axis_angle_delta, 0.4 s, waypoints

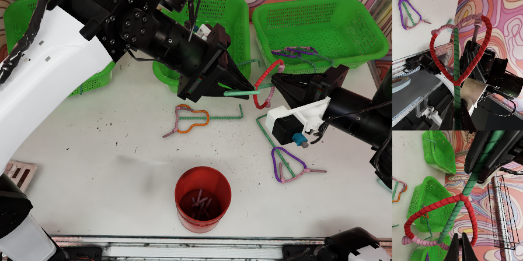R 274 -144 311, 67 70 -24, 31 3 95, 4. L 232 -73 342, -23 -84 -48, 27 -53 80, 7. Camera -16 15 690, 45 -3 -89, -1 -100 3

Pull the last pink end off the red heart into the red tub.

right position: -2.8 1.1 2.0; rotation: 0.35 -0.22 0.91 3.8; gripper: 0.2
left position: 0.8 0.0 -0.1; rotation: 0.21 -0.72 0.66 1.9; gripper: 0.4
